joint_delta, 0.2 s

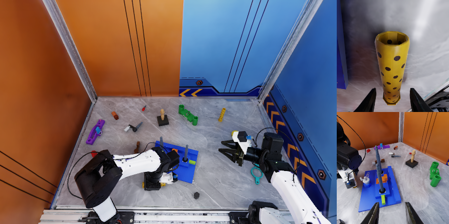R joints -6 55 30 -10 -65 -31, 247 -180 203, 45 86 -25, 88 -47 -1, 34. L joints -52 96 55 -63 -8 31, 149 149 32, -2 28 -96, -100 -9 0, 50. Camera -135 49 872, 66 1 -75, 1 -100 -1

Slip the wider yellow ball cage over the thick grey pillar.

R500500500500500500499 L509503470538499519501
